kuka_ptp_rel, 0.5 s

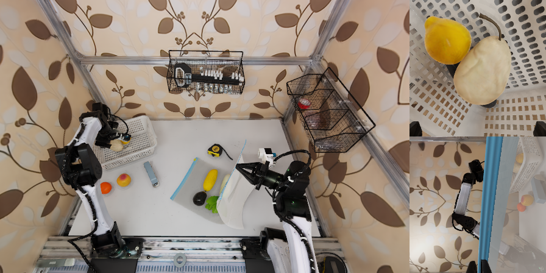R joints -9 38 33 -1 -73 84, 208 -176 314, 44 90 -3, -1 -3 -100, 3. L joints 14 126 113 -57 -9 111, 490 452 123, 30 24 -92, -95 14 -27, 92. Camera -114 -57 882, 63 1 -78, 0 -100 -1

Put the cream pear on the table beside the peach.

R: GRIP(0.8)
L: PTP_REL {A1 0.42, A2 3.90, A3 -2.57, A4 6.23, A5 -0.25, A6 -0.64}
L: GRIP(92.9)
